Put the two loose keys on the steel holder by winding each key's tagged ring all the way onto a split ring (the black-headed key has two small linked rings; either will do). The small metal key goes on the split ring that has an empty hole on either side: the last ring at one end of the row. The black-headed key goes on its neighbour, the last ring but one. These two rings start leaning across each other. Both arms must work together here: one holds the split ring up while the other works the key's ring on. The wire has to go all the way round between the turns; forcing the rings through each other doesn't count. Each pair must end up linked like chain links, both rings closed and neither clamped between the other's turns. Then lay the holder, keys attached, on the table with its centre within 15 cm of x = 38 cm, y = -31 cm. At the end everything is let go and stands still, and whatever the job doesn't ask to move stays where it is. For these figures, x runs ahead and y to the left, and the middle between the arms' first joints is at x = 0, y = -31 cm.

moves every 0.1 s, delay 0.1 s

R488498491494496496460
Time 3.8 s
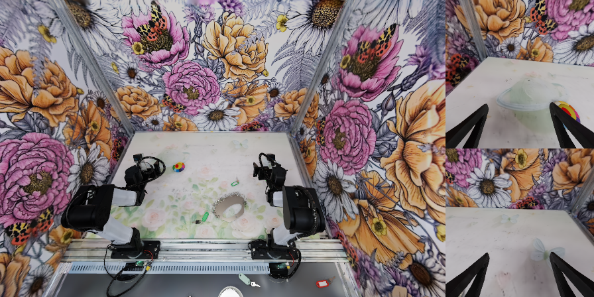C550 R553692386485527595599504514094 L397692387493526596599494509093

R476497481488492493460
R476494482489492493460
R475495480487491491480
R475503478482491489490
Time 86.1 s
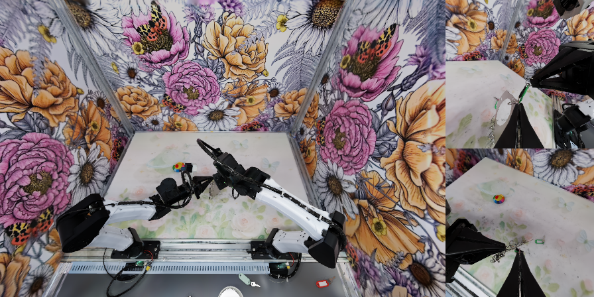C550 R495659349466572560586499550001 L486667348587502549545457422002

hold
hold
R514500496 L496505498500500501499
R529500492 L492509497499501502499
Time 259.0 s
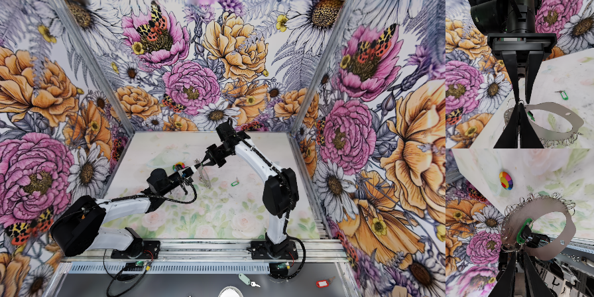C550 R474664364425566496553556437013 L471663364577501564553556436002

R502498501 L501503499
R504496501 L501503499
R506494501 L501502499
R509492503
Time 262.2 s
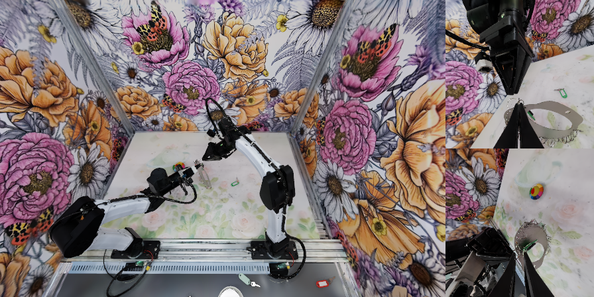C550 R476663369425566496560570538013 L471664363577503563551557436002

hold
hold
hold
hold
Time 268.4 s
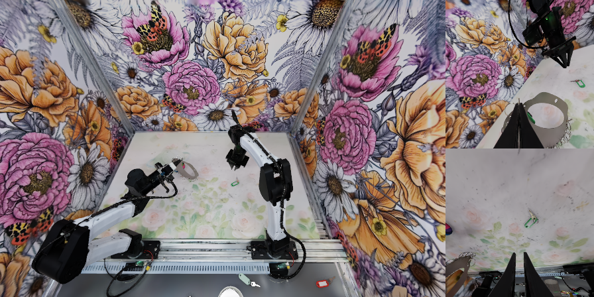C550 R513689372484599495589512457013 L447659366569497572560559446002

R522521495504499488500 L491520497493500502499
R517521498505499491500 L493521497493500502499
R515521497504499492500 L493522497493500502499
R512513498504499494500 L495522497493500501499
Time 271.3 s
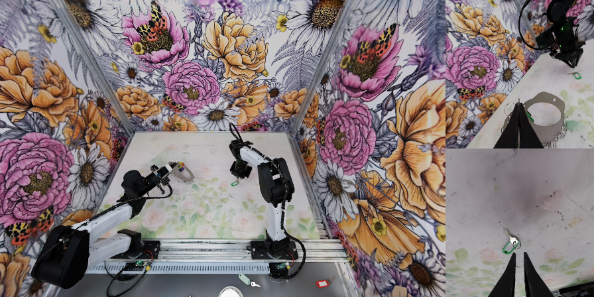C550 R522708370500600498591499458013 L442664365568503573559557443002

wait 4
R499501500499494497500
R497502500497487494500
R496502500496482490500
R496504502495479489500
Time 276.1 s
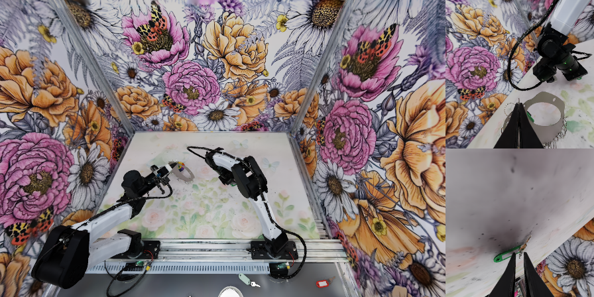C550 R518715370553585501571455555013 L442664365568502573559557443002

R503501499
R503501499
R503501499
R502500499
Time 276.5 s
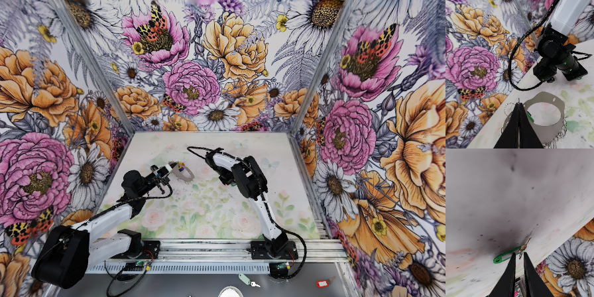C550 R518715370553585501571455555013 L442664365568502573559557443002

hold
hold
R499498500
R499498501
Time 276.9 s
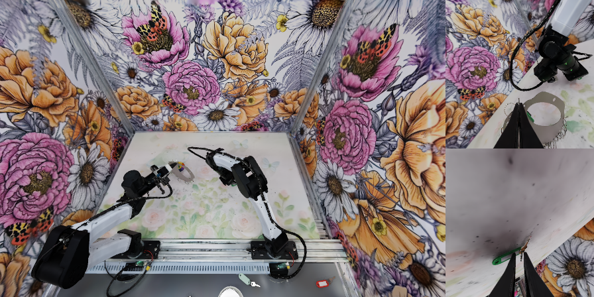C550 R519715369553585501571455555013 L442664365568502573559557443002

R499498500
R499498500
R499498500
R499498500
R499498501
R499497501
R498497501
R498497501
R498497501
R498497501
R498497501
R498497501
R499497501
R499497501
R499498500
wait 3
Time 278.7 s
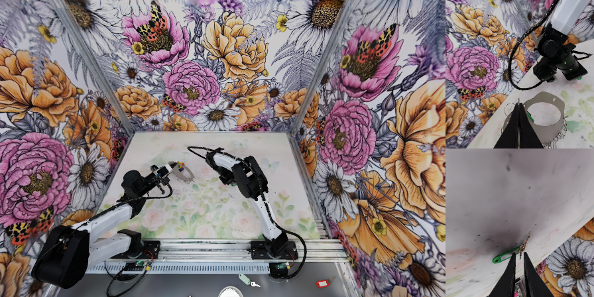C550 R518715370553585502571455554013 L442664365568502573559557443002

hold
hold
R501501499
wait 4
R501501500500500500487
R501501500500500500487
hold
hold
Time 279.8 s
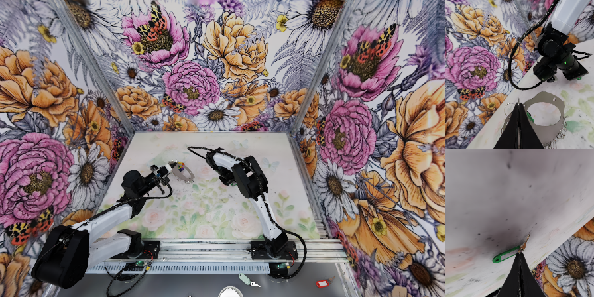C550 R518715370553585501571455555001 L442664365568502573559557443002

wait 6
R497495500501499501499
R495489500
R495485500503497508499
R495482500505496514499
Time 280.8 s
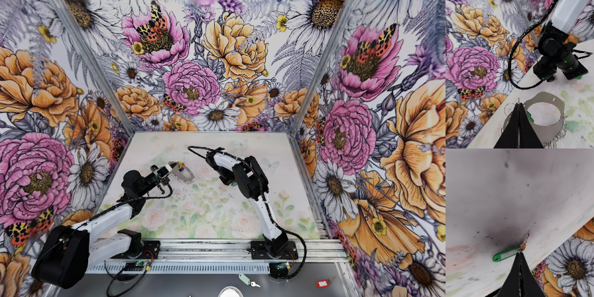C550 R518714370552585502571455554001 L442664365568502573559557443002

R495481500508494520499
R494482503509493524499
R491487506510492525499
R488490508510492525499
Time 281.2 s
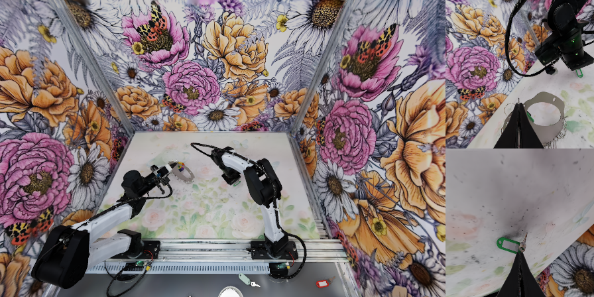C550 R520707367536593510576465555001 L442664365568502573559557443002

R486491509510491525499
R485490510510491525499
R485492510507493519499
R485495511505495512499
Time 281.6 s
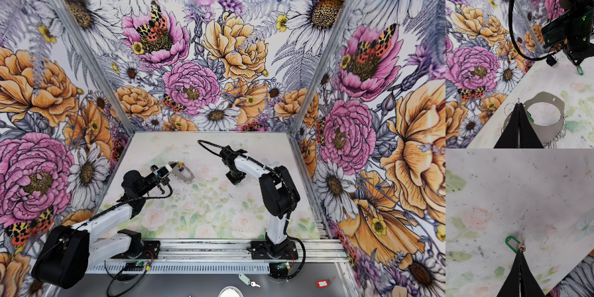C550 R520704367514597519579478557001 L442664365568502573559557443002

R485500510503496507499
R489502506502497504499
R492502505501498503499
R493503504
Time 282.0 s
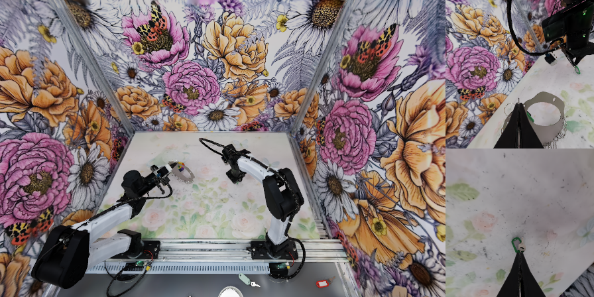C550 R518702369507597522579481558001 L442664365568502573559557443002

R495503503
R496503502
R498503501
R499503500
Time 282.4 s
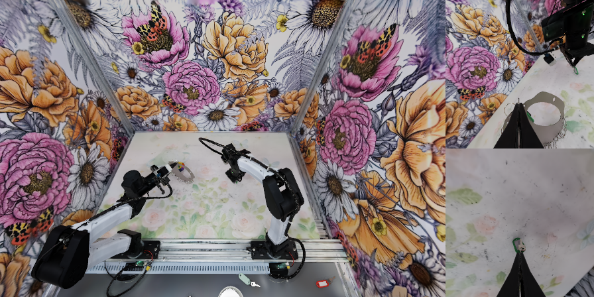C550 R517702370505597524579482559001 L442664365568502573559557443002

R500503500
R500503500
R500503500
hold
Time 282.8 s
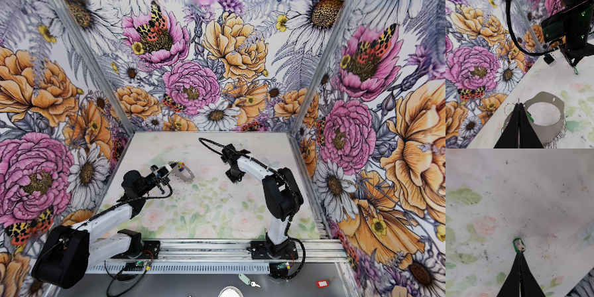C550 R517703370505597523579482559001 L442664365568502573559557443002

hold
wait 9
R497485501506499505499 L501500500499500499499
R494471501511499511499 L503500499
R492460501516498516499 L507500498497501497499
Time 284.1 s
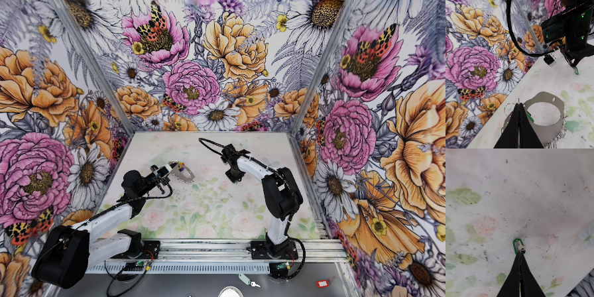C550 R517703370504597524579482559001 L442664365568502573559557443002

R491452500519498518499 L510500497495501495499
R490451502520498520499 L514500496493502493499
R489453503519498520499 L516501496491502492499
R488456502518498520499 L518501496489502490499
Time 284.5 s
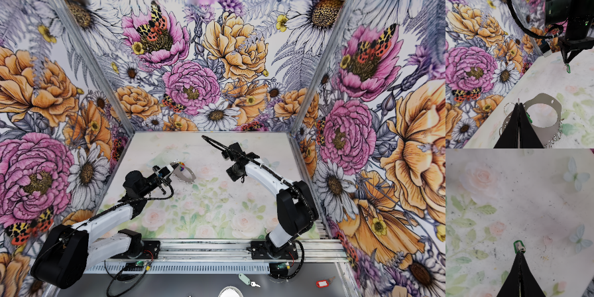C550 R514690369488591540580486558001 L446664364570502571559553440002

R486457501518497519499 L520501496487502489499
R482457498519498520499 L522500496486502488499
R479457495520498521499 L524498496486501487499
R476457492520498521499 L525496497486501486499
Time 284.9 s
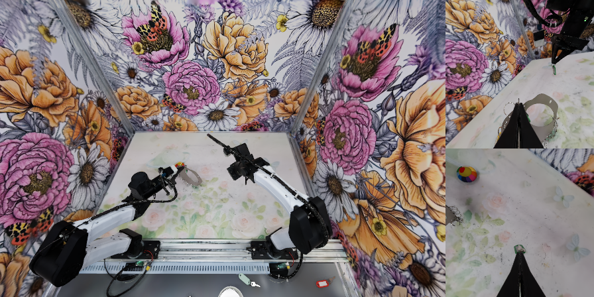C550 R511679368472580553581490558001 L453666361574505567560540431002

R473456491520498521499 L525493498486501485499
R472455491520499522499 L525490499486500485499
R473454491520500523499 L526487498487501484499
R474460491518501521499 L526485498488501483499
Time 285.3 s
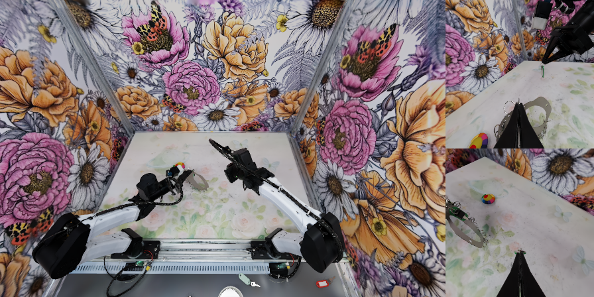C550 R503670364458565563580494560001 L462669357577509563560522423002

R475464492516501519499 L525485498488500483499
R476474493513503515499 L523484499490500484499
R479482493510504511499 L519482500493500485499
R483486494509504509499 L515481502495499487499
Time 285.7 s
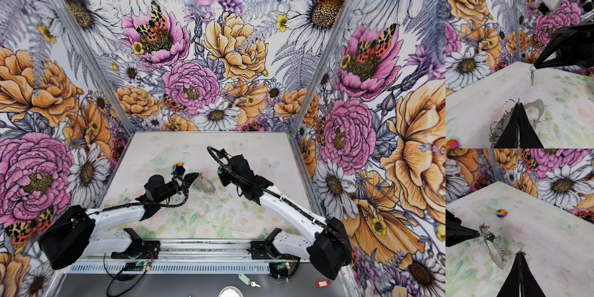C550 R494665359448552568578497562001 L470670355580509559559504420002

R491486499507505508499 L510481503497499490499
R499488503506505507499 L511481502498499490499
R502488505505505506499 L512481502498499490499
R502490504504504505499 L513484500497500490499
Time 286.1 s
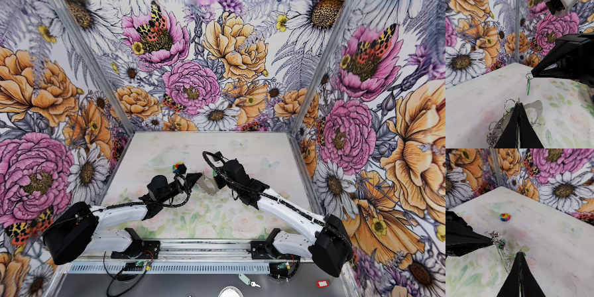C550 R490664357447547570579498561001 L473670354580508559559495420002

R502491503504503504499 L510484501499500492499
R502491502503503504499 L509482502499500492499
R501492501503502504499 L510482502499500492499
R501492501502501503499 L511483501499500491499
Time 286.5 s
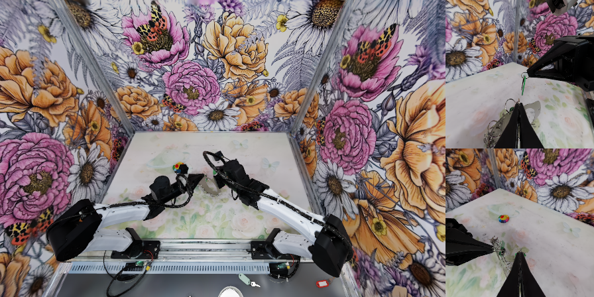C550 R490663358448545572580498560001 L475670353581508558558489420002

R501494500502501502499 L510484501499500492499
R501496500 L508485502500499493499
L506483503501499494499
L505482503502499494499
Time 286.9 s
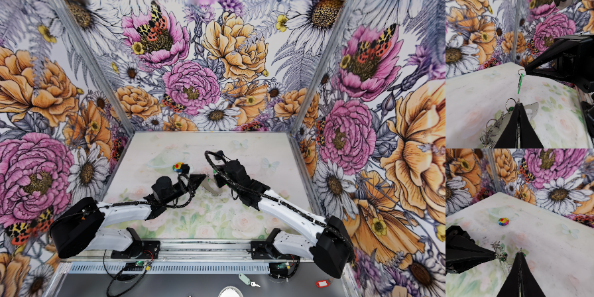C550 R490661358447542574581499558001 L478670353582507557557484420002

L504483503503499495499
L504484503503499495499
R500502499 L504485503503499496499
R500502499 L503486502502499496499
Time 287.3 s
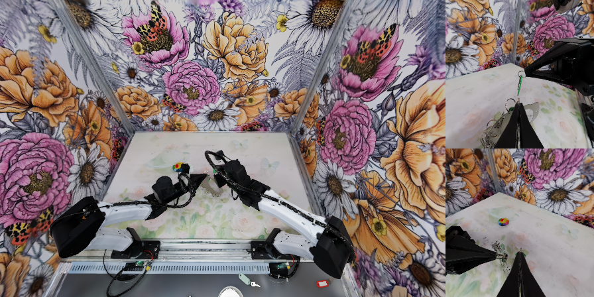C550 R490661358447542574581499558001 L478669353582506557557483420002

L501490501502500497499
L500496500
hold
hold
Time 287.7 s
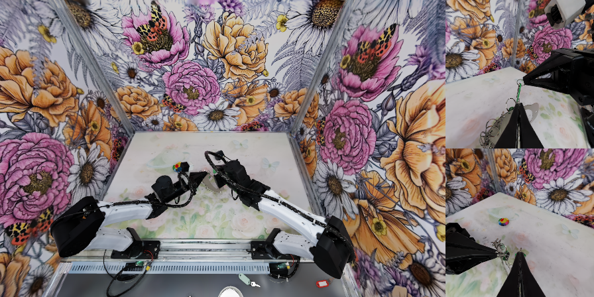C550 R490661358447542574581499559001 L479666354582502558557483420002

L500502500
L500502500
L500502500
L500502500
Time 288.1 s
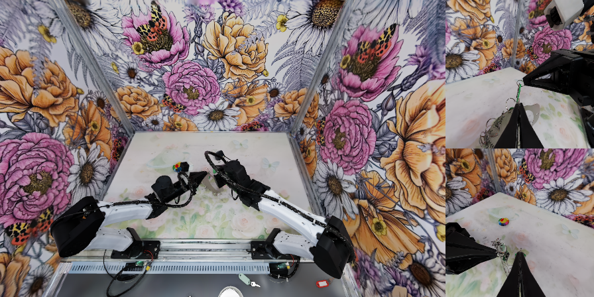C550 R490661358447542574581499559001 L479665354582501558557483420002

L500502500
L500502499
hold
hold
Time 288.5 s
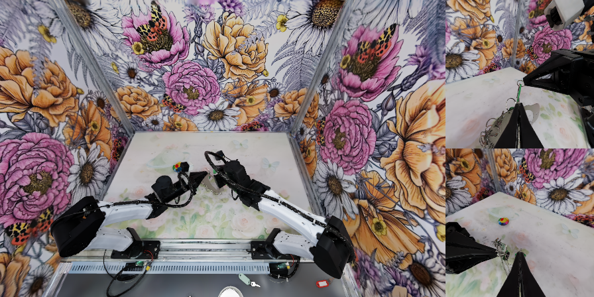C550 R490661358448543574581499559001 L479666354582502558557483420002

hold
hold
hold
hold
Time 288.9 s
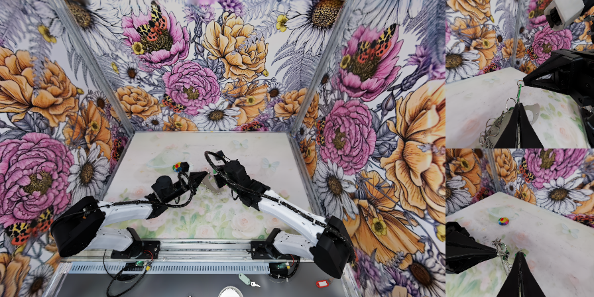C550 R490661358448543574581499559001 L479666354582502558557483420002

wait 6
R498501501501496503499 L500501500497499499499
R496502501503492506499 L500501500495500498499
R493501500504489509499 L499501501494499496499
R490496501506487511499 L499501501493499496499
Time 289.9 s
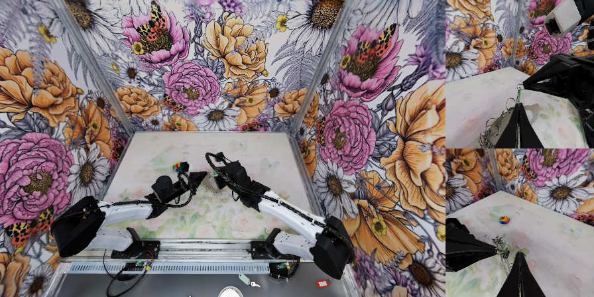C550 R491665358445543572580500561001 L479666354582502558557481420002

R487489501507486513499 L499501501492499495499
R486486501508485513499 L499501501492499495499
R486486499507488511499 L499501501492499495499
R486488497506491508499 L499501501492499495499
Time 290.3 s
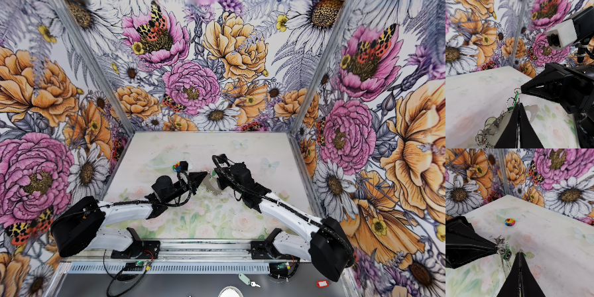C550 R489666358435536567573505568001 L479666354582502558556473422002

R486491496505494505499 L499501501494499496499
R488494497504496504499 L499501501496499498499
R489496497503497503499
R490498497503498502499
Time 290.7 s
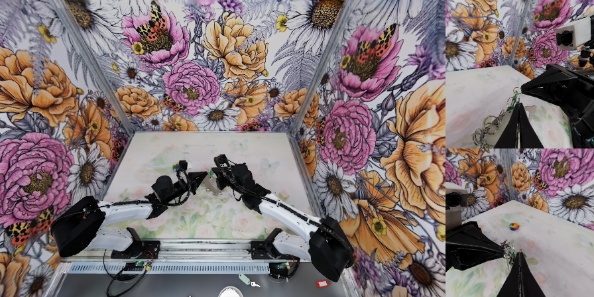C550 R487664357430530565570506572001 L479666354582502558555467423002

R493499499
R495500501
R496499502
R496499502
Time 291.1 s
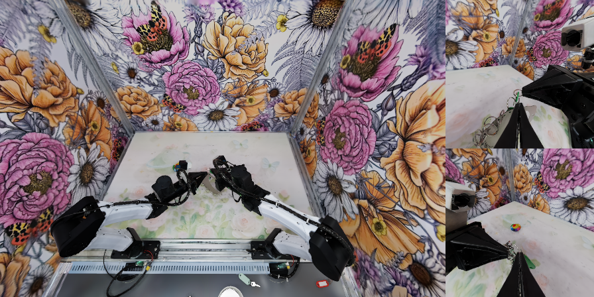C550 R486664356430528565569505572001 L479666354582502558555466424002

R496500502
R496500502
R497500501 L499498501
R498499500 L499498500
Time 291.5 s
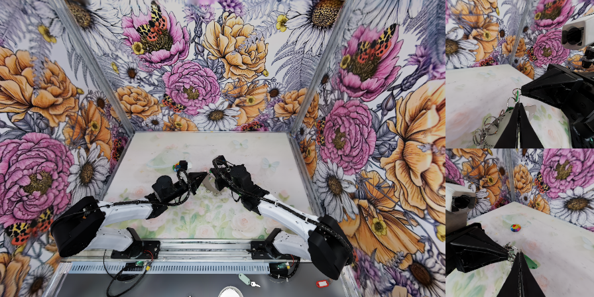C550 R485664357430528565569505572001 L479667354582503558555466424002

L499497500
L500497500
hold
hold
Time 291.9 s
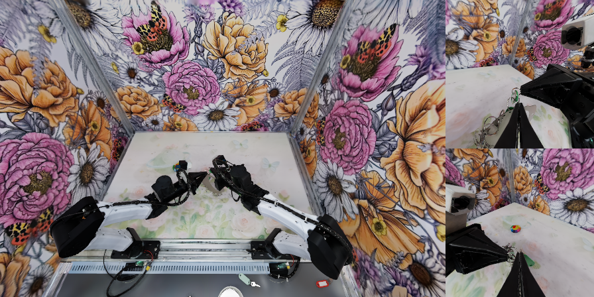C550 R485663357429527566569505572001 L479666354582503558555466424002

hold
hold
hold
hold
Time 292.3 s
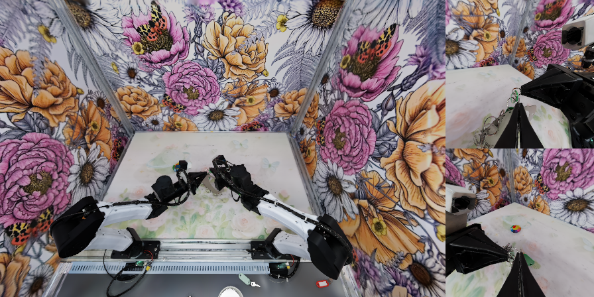C550 R485663357429527565569505572001 L479666354581503558555466424002

hold
hold
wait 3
R499501499499500500505
R499502498
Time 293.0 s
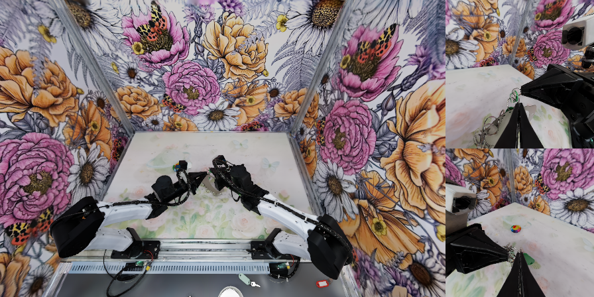C550 R485663357429527565569505573001 L479666354581503558555466424002

R498502497
R498502497
R499502498
R500502499
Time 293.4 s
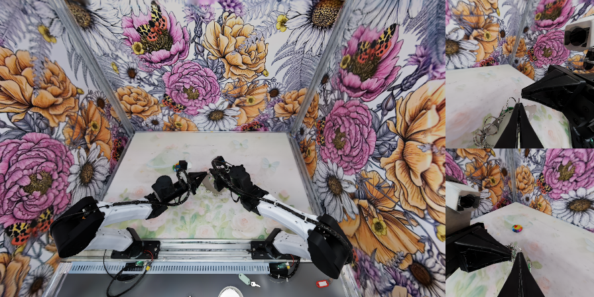C550 R484664356428527564567505574000 L479666354581503558555466424002

hold
hold
R502499502
R502499502
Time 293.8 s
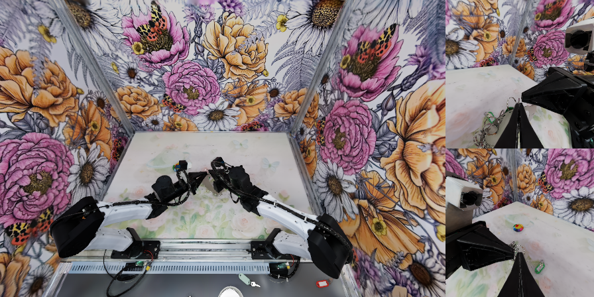C550 R483664355428528563567505574000 L479666354581503558555466424002

R502499502
R502499502
hold
hold
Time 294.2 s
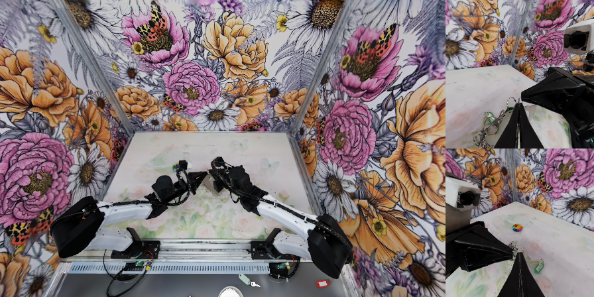C550 R484664355429528564568505573000 L479666354581503558555466424002

hold
hold
R502498498500500500514 L497500501
R505498496500500500512 L495500502
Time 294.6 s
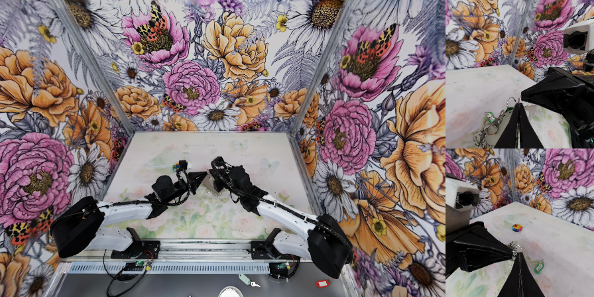C550 R484664355429528565568505573002 L479666354581503558555466424002

R507497494500500500507 L488499503500499500499
R508496492 L483499505
R507497493 L474500507499498500499
R505499495 L470505507498498501499
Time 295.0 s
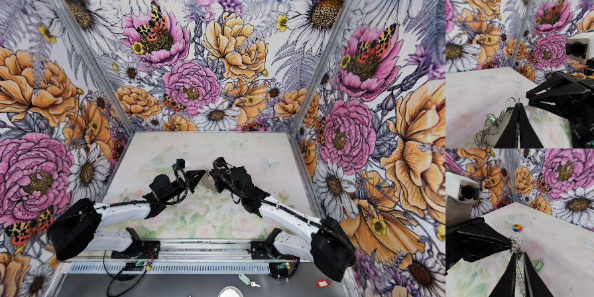C550 R485663354429527565568505573012 L476663355580500560556467424002

R506510505496504493500 L465511506497498502499
R507518513492508486500 L462514506496498503499
R507522520489510482500 L460516506495499504499
R507519523489511481500 L459514506495499503499
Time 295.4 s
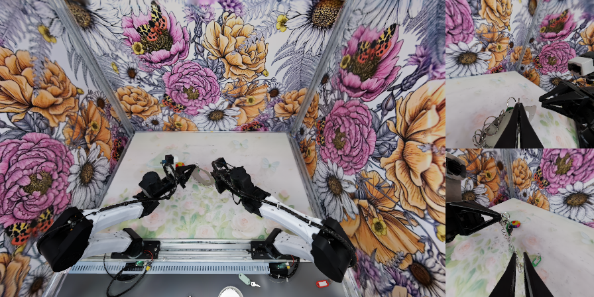C550 R487667355433535566571504570012 L464660360576497565560467427002

R507513516493508486500 L473516501495501503499
R508516514492508485500 L474518500494502503499
R509518516491509483500 L471519502494502503499
R507513516492508485500 L472517502494501503499
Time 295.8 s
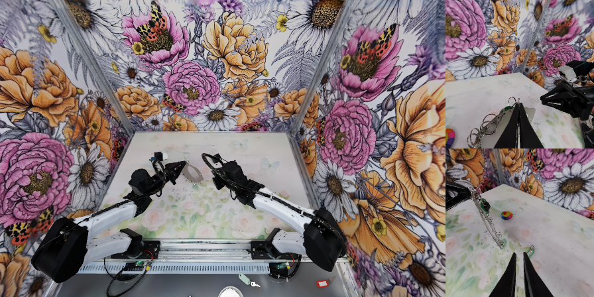C550 R488672360445550567577500563012 L453658363574497568563467430002

R508513516493509485500 L470516503494501502499
R510515515492509484500 L469515502494501502499
R509513514493508486500 L472514502495501501499
R509515515491509485500 L470511503495501501499
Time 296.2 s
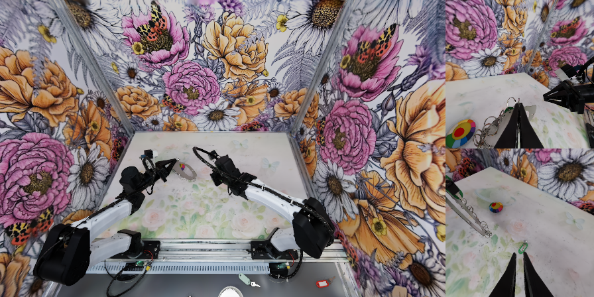C550 R489676365459562567582493557012 L441659367570499571567467433002

R510517515490510484500 L470509503496502500499
R508514514492509486500 L473508503496502500499
R507517512491510485500 L471506506497501500499
R506519509490511483500 L470504507497501500499
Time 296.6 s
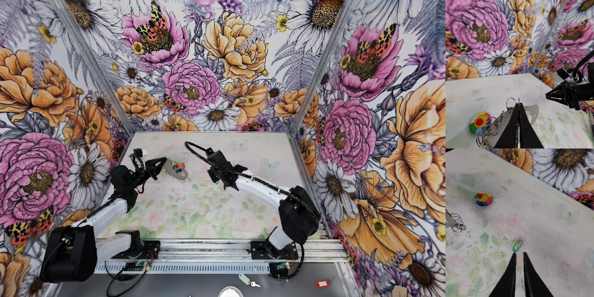C550 R489681370473572564585486551012 L430659369568500574569466436002

R504514507492509486500 L475503506
R503517506491510484500 L475503506498501500499
R502521504489511482500 L474503506498501500499
R499524507488513480500 L469504508
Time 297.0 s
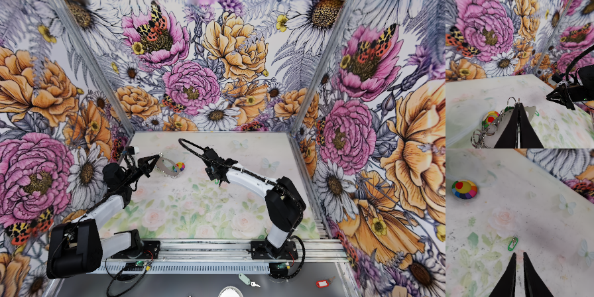C550 R489686374489580559587479545012 L421658372566500575571466438002

R501527506487513478500 L467503508498500500499
R505528502486514476500 L475502505498501500499
R506527502485515475500 L479503504
R508527500486514476500 L486505502498502499499
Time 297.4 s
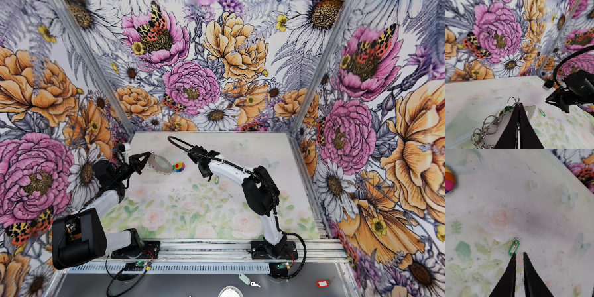C550 R484694379509586550587469538012 L410657376563500578573465441002

R511527497486513476500 L490507501
R517519491489509480500 L495508500
R518516490492506485500 L497506500
R518514488494504488500 L497506500
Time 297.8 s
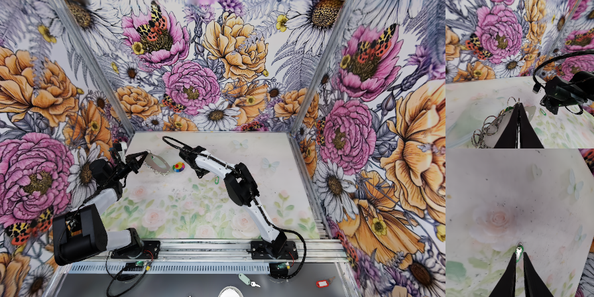C550 R481702381527588540586459532012 L408657376563500577572465440002

R514514492495503491500 L497506500
R511517494496502492500 L497507500
R509516495496501493500 L497507500
R509514495497501493500 L497506500
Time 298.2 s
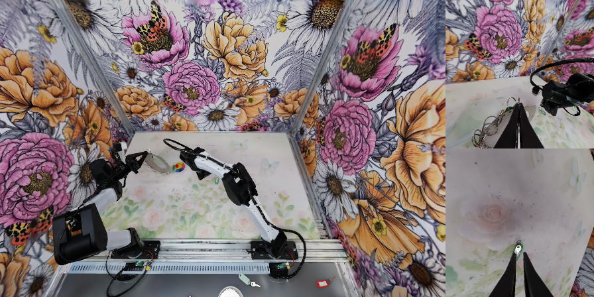C550 R483705380531588537585457530012 L408657376564500577572465440002

R508515496497501493500 L499504500
R509517496497500493500 L500503500
R509517495497500493500
R508513495497500494500
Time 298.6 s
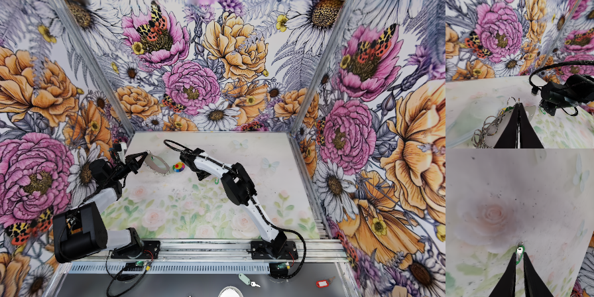C550 R483707380532587536585456530012 L407658376564501577572464440002

R508510496497500494500
R508508496497500494500
R508508495497500494500
R508507495497500494500
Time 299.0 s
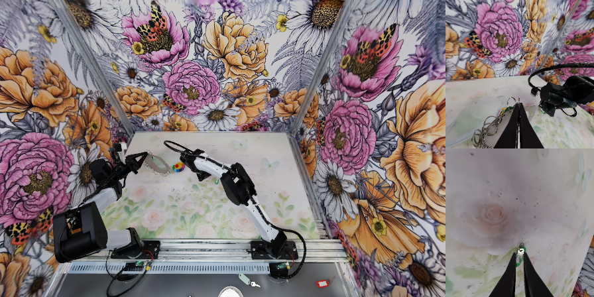C550 R483708380532587536585456530012 L407658376564501577572464440002

R508507495497500494500
R508506495497500494500
R506503496498500496500
R503499498
